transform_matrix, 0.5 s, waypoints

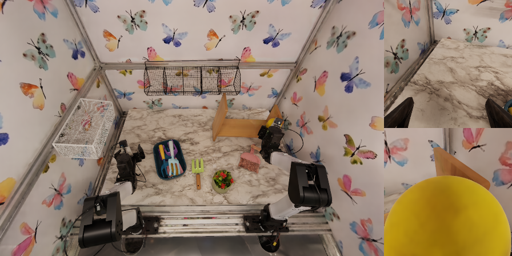R 441 -411 178, 83 -47 -30, -49 -87 0, 71. L 345 373 143, 93 24 -28, 26 -97 3, 93. Camera -110 51 902, 62 -1 -79, -1 -100 0
right matrix: 0.262 -0.490 0.831 0.441 -0.147 -0.872 -0.468 -0.411 0.954 0.000 -0.301 0.178; gripper: 0.071
left matrix: 0.259 0.258 0.931 0.345 0.098 -0.966 0.241 0.373 0.961 0.029 -0.276 0.143; gripper: 0.093

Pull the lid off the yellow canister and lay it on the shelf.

right matrix: 0.309 0.051 0.950 0.383 0.013 -0.999 0.049 -0.378 0.951 -0.003 -0.309 0.213; gripper: 0.030
left matrix: 0.289 -0.291 0.912 0.371 -0.072 -0.957 -0.282 0.254 0.955 0.016 -0.298 0.208
